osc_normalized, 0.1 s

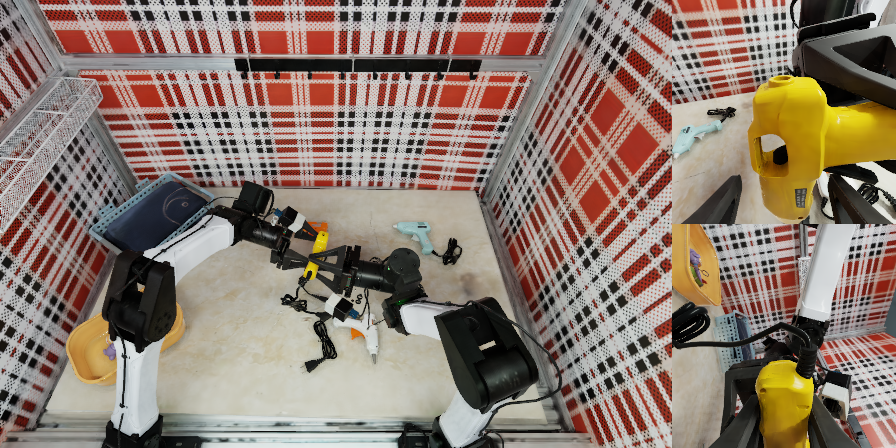R 314 -30 239, 16 98 11, 12 -13 98, 31. L 378 -27 197, -25 -95 -21, -96 26 -5, 62. Camera -116 -71 894, 64 -1 -77, 0 -100 1

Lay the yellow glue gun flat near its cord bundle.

[0.000, 0.000, 0.000, 0.000, 0.000, 0.000, 1.00, 0.000, 0.000, 0.000, 0.000, 0.000, 0.000, -0.42]
